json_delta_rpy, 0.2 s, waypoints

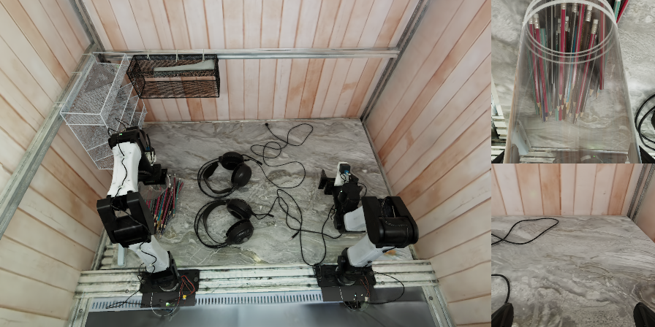R 366 -327 98, 97 -10 -21, -9 -100 3, 94. L 285 371 165, -6 0 -100, 5 -100 -1, 87. Camera -192 46 986, 57 -1 -82, -3 -100 0

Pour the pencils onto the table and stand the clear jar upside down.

{"right": {"position": {"x": 0.0, "y": 0.0, "z": 0.2}}, "left": {"position": {"x": 25.4, "y": -0.8, "z": 5.0}, "rotation": {"roll": -0.3, "pitch": -2.9, "yaw": -0.5}, "grip": 0.82}}
